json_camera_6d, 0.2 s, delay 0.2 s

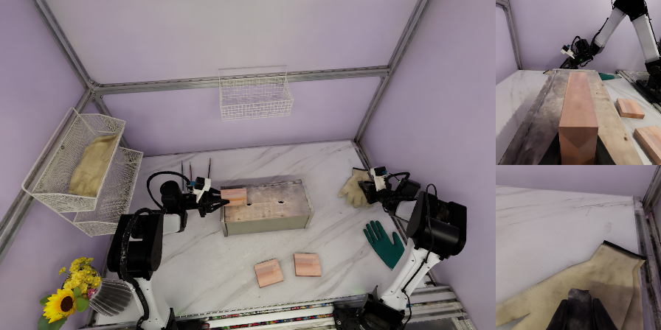R 497 83 995, -31 -37 88, 94 -26 22, 22. L -78 117 811, 100 -7 4, 9 75 -65, 21. Camera 882, -2 -63 -78
{"right": {"position": [0.497, 0.083, 0.995], "rotation": [-0.147, -0.892, -0.428, 0.940, -0.261, 0.222], "gripper": 0.022}, "left": {"position": [-0.078, 0.117, 0.811], "rotation": [-0.015, -0.654, -0.757, 0.085, 0.753, -0.652], "gripper": 0.021}}

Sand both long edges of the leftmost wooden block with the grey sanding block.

{"right": {"position": [0.459, 0.062, 0.936], "rotation": [-0.155, -0.885, -0.440, 0.938, -0.271, 0.215], "gripper": 0.000}, "left": {"position": [-0.078, 0.122, 0.818], "rotation": [-0.015, -0.646, -0.763, 0.085, 0.760, -0.644], "gripper": 0.000}}
